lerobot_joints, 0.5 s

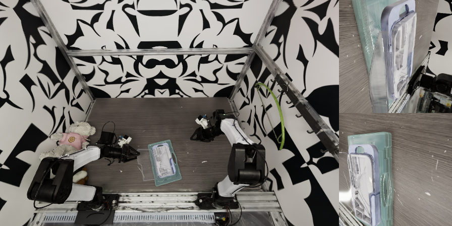R joints -2 92 67 -62 -42 -12, 292 -206 139, 6 66 -75, 20 -75 -64, 39. L joints -7 81 32 -19 61 -27, 215 125 92, 4 -90 -44, 9 -43 90, 35. Camera -117 -59 889, 62 0 -78, -1 -100 0
{"right_j1.pos": -2.4, "right_j2.pos": 92.2, "right_j3.pos": 67.1, "right_j4.pos": -62.2, "right_j5.pos": -41.7, "right_j6.pos": -11.6, "right_grip.pos": 44, "left_j1.pos": -6.6, "left_j2.pos": 81.4, "left_j3.pos": 31.8, "left_j4.pos": -18.6, "left_j5.pos": 61.4, "left_j6.pos": -26.7, "left_grip.pos": 40}

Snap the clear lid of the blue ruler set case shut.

{"right_j1.pos": -2.4, "right_j2.pos": 92.2, "right_j3.pos": 67.1, "right_j4.pos": -62.2, "right_j5.pos": -41.7, "right_j6.pos": -11.6, "right_grip.pos": 45, "left_j1.pos": -21.5, "left_j2.pos": 81.5, "left_j3.pos": 48.2, "left_j4.pos": -28.0, "left_j5.pos": 45.8, "left_j6.pos": -45.1, "left_grip.pos": 40}
